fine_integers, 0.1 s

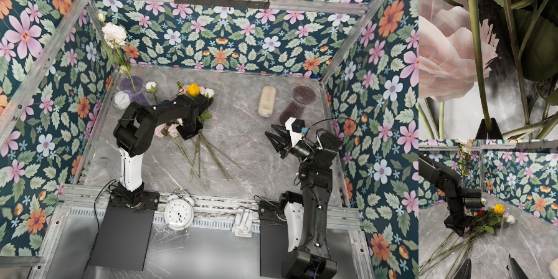R 219 -199 278, 61 78 -11, 79 -62 0, 35. L 302 111 34, 0 3 -100, 63 -78 -2, 4. Camera -183 -6 946, 46 3 -89, 8 -100 1
21862,-19859,27752,-17800,-8644,-15969,3539,30183,11139,3382,-29365,-10346,-229,424

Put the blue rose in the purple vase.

21861,-19857,27759,-17792,-8659,-15943,3426,30498,11155,3413,-29393,-10514,-294,0
